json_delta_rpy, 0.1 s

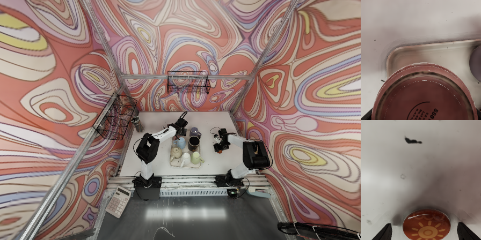R 253 -292 19, 2 0 -100, 26 -97 1, 72. L 395 73 100, 50 -5 -87, -13 -99 -1, 92. Camera -121 71 903, 63 -1 -77, -1 -100 1

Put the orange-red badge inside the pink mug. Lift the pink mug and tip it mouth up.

{"right": {"position": {"x": -0.2, "y": -0.2, "z": -0.4}, "rotation": {"roll": 0.0, "pitch": 0.2, "yaw": 0.0}, "grip": 0.77}, "left": {"position": {"x": 1.3, "y": 0.0, "z": -1.8}}}
